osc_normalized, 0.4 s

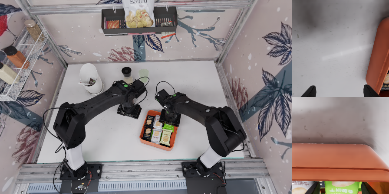R 235 -152 45, 0 0 -100, -31 -95 0, 56. L 262 58 99, -1 1 -100, -32 -95 0, 65. Camera -91 -34 866, 52 1 -85, -2 -100 -2

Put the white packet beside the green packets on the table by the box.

[-0.004, -0.001, -0.002, -0.001, -0.007, 0.000, -0.02, 0.000, 0.000, 0.000, 0.000, 0.000, 0.000, -0.24]
